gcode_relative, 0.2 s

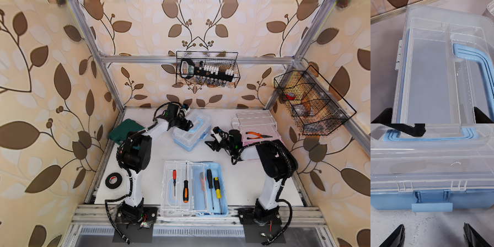R 414 -87 68, 57 72 -39, 78 -63 -2, 61. L 498 58 122, 48 -55 -68, -60 -77 20, 79. Camera -130 60 882, 64 1 -77, 1 -100 0

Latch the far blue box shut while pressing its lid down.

T1 G91 G1 X5.1 Y5.1 Z0.0 A0.0 B-0.1 C-0.1 S61.7
T2 G91 G1 X0.0 Y0.0 Z0.0 A0.0 B0.0 C0.0 S63.6
